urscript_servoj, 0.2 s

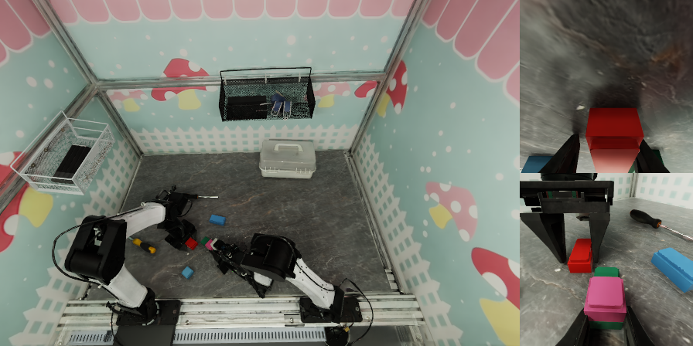R joints 67 133 36 83 13 3, 214 108 18, 57 79 -24, 81 -59 0, 31. L joints -13 99 52 -48 13 -66, 239 215 16, -12 -19 -97, 82 -57 1, 47. Camera -100 -79 898, 62 0 -79, -1 -100 -1
servoj([1.1703, 2.3188, 0.6360, 1.4450, 0.2274, 0.0597]) # right
rq_move(170) # right
servoj([-0.2265, 1.7284, 0.9139, -0.8315, 0.2208, -1.1590]) # left
rq_move(124) # left

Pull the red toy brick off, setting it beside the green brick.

rq_move(255) # right
servoj([-0.2295, 1.7141, 0.9328, -0.8662, 0.2264, -1.1604]) # left
rq_move(123) # left
